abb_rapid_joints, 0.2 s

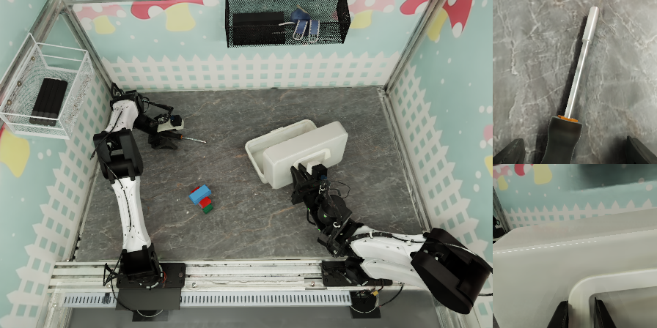R joints 46 60 5 54 24 9, 262 -132 177, 93 37 -2, 36 -92 -13, 19. L joints 10 149 129 -72 37 102, 496 293 17, 8 -59 -80, -100 -2 -8, 76. Camera -165 4 948, 50 1 -86, -1 -100 -2
T_ROB_R: MoveAbsJ [45.7,60.5,5.5,54.1,24.4,8.5], vmax, fine, tool0;
T_ROB_R: g_MoveTo 18.6;
T_ROB_L: MoveAbsJ [10.1,149.0,128.7,-72.1,37.2,102.4], vmax, fine, tool0;
T_ROB_L: g_MoveTo 75.9;

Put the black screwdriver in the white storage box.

T_ROB_R: MoveAbsJ [45.6,60.1,5.4,54.3,24.5,8.8], vmax, fine, tool0;
T_ROB_R: g_MoveTo 0.0;
T_ROB_L: MoveAbsJ [10.5,148.8,129.1,-70.5,39.1,102.2], vmax, fine, tool0;
T_ROB_L: g_MoveTo 76.2;
